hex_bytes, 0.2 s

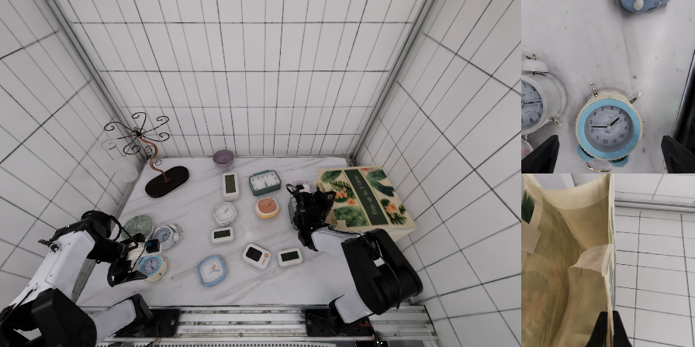R 271 628 432, 74 9 66, 2 -99 12, 6. L -387 707 213, 34 94 6, 21 -1 -98, 91. Camera 800, 0 76 65, 100 0 0

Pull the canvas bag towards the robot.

6F477C7697EC7F67F4FFF800800800800800800002
